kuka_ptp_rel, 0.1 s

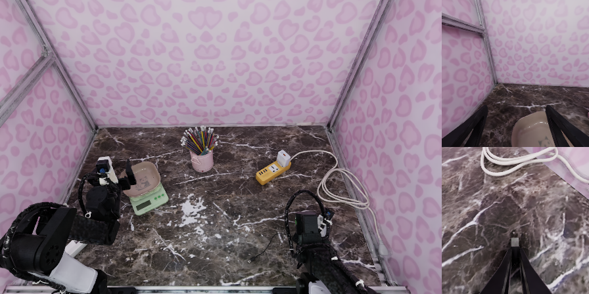R joints 2 54 6 -9 26 33, 199 -371 15, 50 -42 -76, -64 -77 1, 13. L joints -6 90 15 77 -16 4, 382 316 185, 98 19 3, 19 -98 -5, 92. Camera -132 -66 886, 64 2 -76, 1 -100 -2

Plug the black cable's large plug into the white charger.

R: PTP_REL {A1 0.73, A2 -1.89, A3 2.00, A4 -4.19, A5 0.80, A6 -1.36}
R: GRIP(0.0)
